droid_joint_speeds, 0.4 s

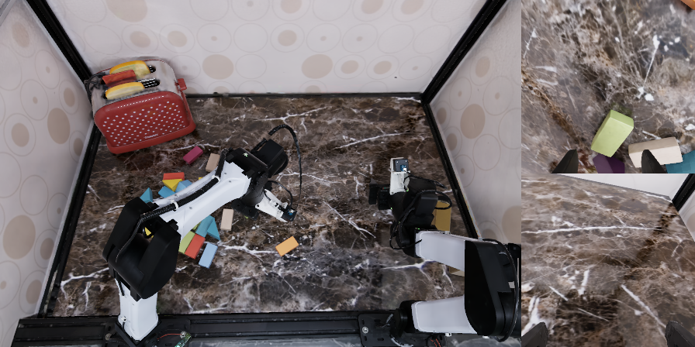R joints -4 88 22 37 3 -11, 376 -343 63, 86 -12 -49, -3 -98 19, 93. L joints -41 114 90 -60 -2 78, 306 47 71, 10 -4 -99, -87 48 -11, 49. Camera -13 44 836, 48 -2 -88, -2 -100 1

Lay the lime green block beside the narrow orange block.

[0.00, 0.00, 0.00, 0.00, 0.00, 0.00, 0.00, 0.14, 0.10, 0.01, 0.03, 0.05, 0.54, 0.47]
